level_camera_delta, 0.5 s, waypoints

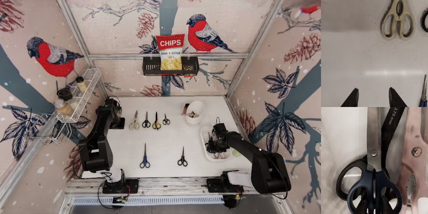R 350 857 359, -4 99 14, 99 6 -10, 15. L -274 746 465, 0 98 20, 100 0 0, 38. Camera 883, 0 76 65, 100 0 0

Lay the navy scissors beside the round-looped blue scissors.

R502428502500500500485 L500500500
